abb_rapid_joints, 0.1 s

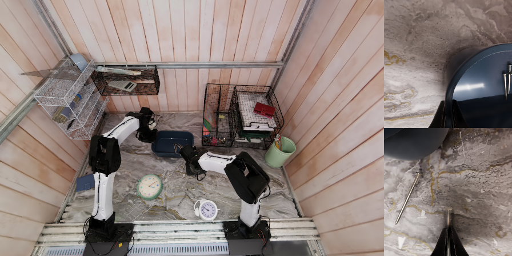R joints 42 104 60 -31 10 33, 289 -82 14, 29 4 -95, 13 -99 0, 2. L joints -14 131 111 -60 9 -12, 460 160 55, 11 -19 -98, -7 -98 18, 5. Camera -119 -63 882, 63 -1 -77, -2 -100 -1
T_ROB_R: MoveAbsJ [41.8,104.3,59.9,-30.7,10.1,33.2], vmax, fine, tool0;
T_ROB_R: g_MoveTo 2.3;
T_ROB_L: MoveAbsJ [-14.2,130.6,110.5,-60.3,9.2,-12.0], vmax, fine, tool0;
T_ROB_L: g_MoveTo 5.5;

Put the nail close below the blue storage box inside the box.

T_ROB_R: MoveAbsJ [41.7,105.7,60.8,-32.4,9.6,33.8], vmax, fine, tool0;
T_ROB_R: g_MoveTo 0.0;
T_ROB_L: MoveAbsJ [-14.4,131.0,110.4,-60.4,8.4,-12.8], vmax, fine, tool0;
T_ROB_L: g_MoveTo 0.0;
